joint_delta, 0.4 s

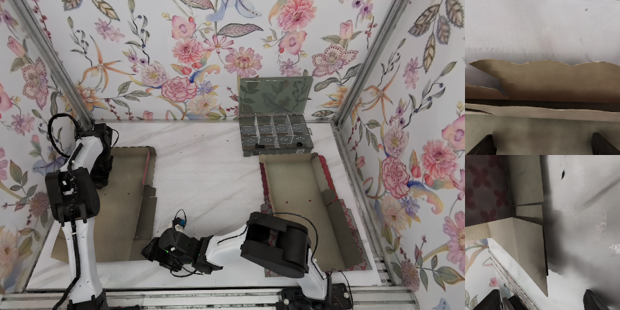R joints 70 117 58 22 -4 86, 170 176 38, 22 76 -61, -16 -59 -79, 69. L joints 4 148 127 -68 -21 -85, 495 406 19, 1 37 -93, 100 0 1, 80. Camera -108 -28 900, 60 -8 -79, -11 -99 2

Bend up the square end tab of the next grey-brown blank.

R501507519496493502501 L502503492504512502501
